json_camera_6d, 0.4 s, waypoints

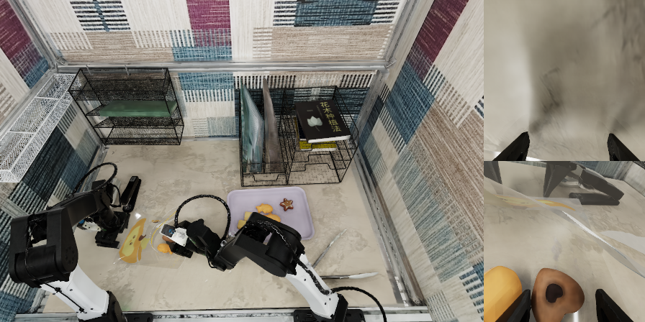R -235 255 930, -80 -7 59, 35 -86 37, 58. L -427 264 941, -1 64 77, 11 -77 63, 70. Camera 909, -2 -63 -77
{"right": {"position": [-0.235, 0.255, 0.930], "rotation": [-0.485, -0.501, -0.717, 0.350, -0.862, 0.366], "gripper": 0.058}, "left": {"position": [-0.427, 0.264, 0.941], "rotation": [-0.993, -0.095, 0.064, 0.114, -0.766, 0.632], "gripper": 0.070}}

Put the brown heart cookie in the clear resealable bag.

{"right": {"position": [-0.196, 0.251, 0.894], "rotation": [-0.497, -0.506, -0.705, 0.349, -0.860, 0.371], "gripper": 0.058}, "left": {"position": [-0.426, 0.265, 0.941], "rotation": [-0.993, -0.098, 0.067, 0.118, -0.768, 0.630], "gripper": 0.070}}
